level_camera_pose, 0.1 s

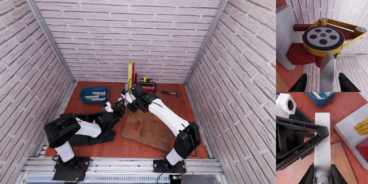R -29 674 446, -44 82 36, 61 -3 79, 27. L -79 692 480, 41 -4 91, -3 -100 -3, 55. Camera 887, 3 76 65, 100 -3 0
R493669362456582536561497579027 L480673370541496591497400497055

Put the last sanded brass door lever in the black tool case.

R492668362456582537561497579000 L480673370541495591497400496050
